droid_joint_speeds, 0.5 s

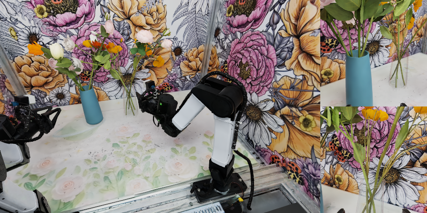R joints 35 99 35 76 15 -8, 397 -82 242, 92 33 20, 32 -95 9, 53. L joints 22 74 21 61 57 -8, 338 286 244, 82 -57 8, -58 -82 2, 45. Camera -284 7 633, 80 -20 -57, -25 -97 0

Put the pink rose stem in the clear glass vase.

[0.02, -0.06, -0.07, 0.00, 0.01, 0.00, 0.42, 0.00, 0.00, 0.00, 0.00, 0.00, 0.00, 0.51]
